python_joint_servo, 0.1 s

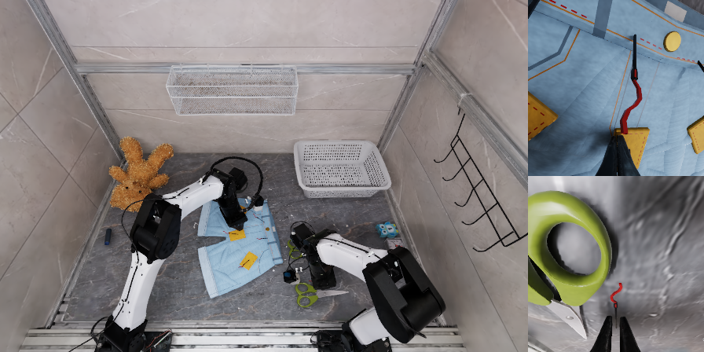R joints 30 86 39 -50 14 -64, 180 -249 18, 1 -27 -96, 100 7 -1, 9. L joints -30 134 108 -64 17 32, 364 31 26, -14 -23 -96, -87 -43 24, 0. Camera -120 -49 883, 65 -1 -76, -1 -100 1
right.servo_j([0.521, 1.495, 0.678, -0.876, 0.238, -1.116])
right.gripper.move(0.009)
left.servo_j([-0.526, 2.333, 1.881, -1.118, 0.297, 0.562])
left.gripper.move(0.000)

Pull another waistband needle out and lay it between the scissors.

right.servo_j([0.507, 1.475, 0.801, -0.994, 0.186, -1.167])
right.gripper.move(0.010)
left.servo_j([-0.532, 2.363, 1.870, -1.100, 0.291, 0.557])
